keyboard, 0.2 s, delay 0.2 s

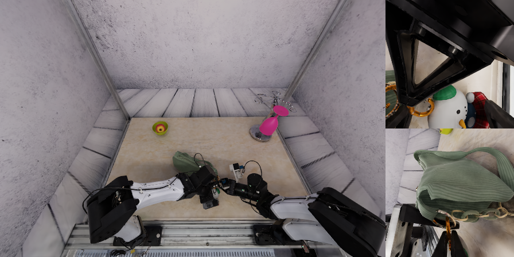R 121 711 261, -85 33 40, 44 87 22, 3. L 98 725 224, 58 81 10, 15 1 -99, 86. Camera 803, -1 75 66, 100 1 0

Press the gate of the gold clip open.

R> d4 s1 x3 L> d3 r1 s1
